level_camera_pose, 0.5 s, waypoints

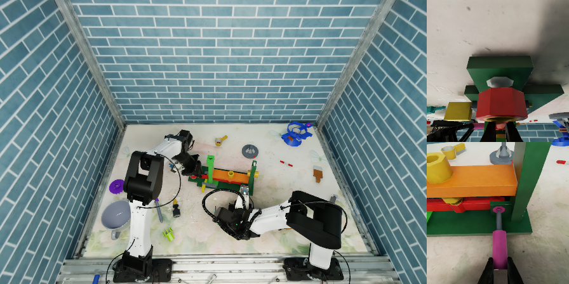R 127 864 386, 16 52 84, 98 0 -19, 15. L -56 858 510, 49 87 -9, 19 0 98, 12. Camera 903, 1 77 64, 100 -1 0
R532716346516552584598500481015 L486715378549587491519500598012

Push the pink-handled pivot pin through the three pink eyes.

R533716351518550585598499480000 L486715378549587491519500598000
